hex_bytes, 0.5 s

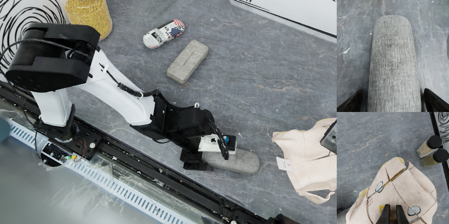R 365 496 172, 33 83 45, 81 0 -59, 9. L 126 693 192, 66 74 -16, -25 1 -97, 85. Camera 713, 1 91 42, 100 -1 0

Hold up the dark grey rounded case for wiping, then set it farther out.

800800800800800800FFF7FE80380180080080013D
